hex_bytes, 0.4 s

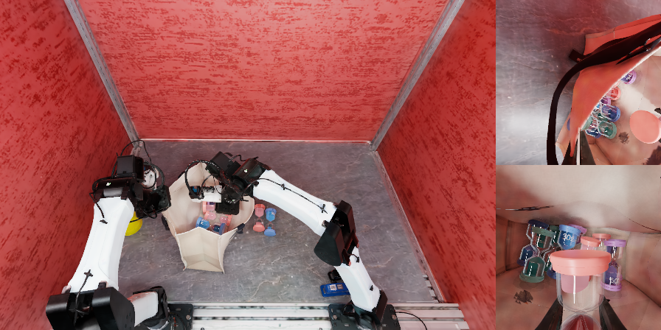R -75 713 410, -38 92 14, -1 -15 99, 34. L -237 682 397, 24 88 41, 92 -34 20, 2. Camera 888, 2 77 63, 100 -2 0

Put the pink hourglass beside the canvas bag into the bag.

7CA7CB9AC7EC79F89BAE2800800800800800800FFF
